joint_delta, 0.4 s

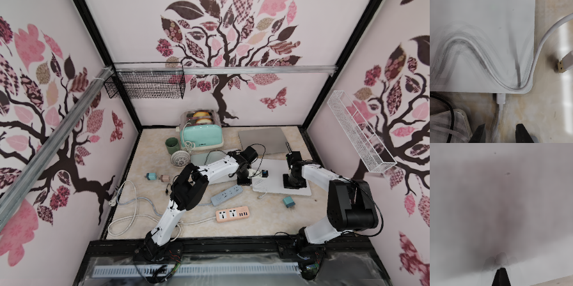R joints 0 90 48 -40 13 8, 281 -341 38, 15 -22 -96, -16 -97 20, 0. L joints -49 130 105 -47 13 45, 301 -111 51, 3 -38 -93, -99 10 -7, 26. Camera -123 63 877, 64 -1 -77, -2 -100 -1

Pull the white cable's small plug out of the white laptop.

R499496507501500502500 L500500500499500500499
